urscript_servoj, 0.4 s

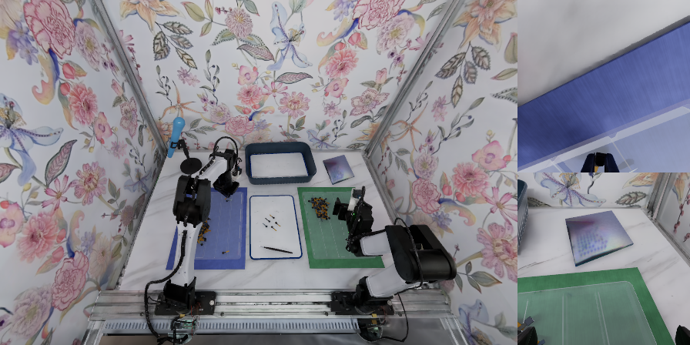R joints 2 89 14 57 14 -1, 364 -334 89, 93 -21 -30, -20 -98 9, 94. L joints -14 136 111 -67 0 14, 441 199 20, 0 0 -100, -46 -89 0, 7. Camera -138 65 873, 64 -1 -76, 0 -100 1
servoj([0.0306, 1.5507, 0.2463, 0.9918, 0.2480, -0.0207]) # right
rq_move(0) # right
servoj([-0.2478, 2.3671, 1.9446, -1.1615, 0.0086, 0.2469]) # left
rq_move(235) # left

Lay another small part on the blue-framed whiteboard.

servoj([-0.2490, 2.3507, 2.0187, -1.2544, 0.0099, 0.2351]) # left
rq_move(247) # left
